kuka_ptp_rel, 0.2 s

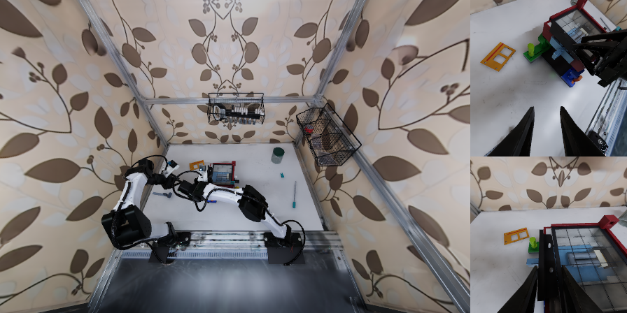R joints 70 129 110 -46 60 60, 307 119 167, 89 -9 -45, -10 -100 1, 34. L joints 19 76 63 -67 42 56, 271 283 184, 34 -58 -74, -70 -68 22, 37. Camera -140 -64 896, 64 2 -77, 1 -100 -2

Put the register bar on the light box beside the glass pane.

R: PTP_REL {A1 1.89, A2 -4.66, A3 -2.67, A4 -4.56, A5 -1.49, A6 0.75}
R: GRIP(33.7)
L: PTP_REL {A1 -9.62, A2 9.85, A3 5.65, A4 5.73, A5 -12.55, A6 -18.45}
L: GRIP(36.1)
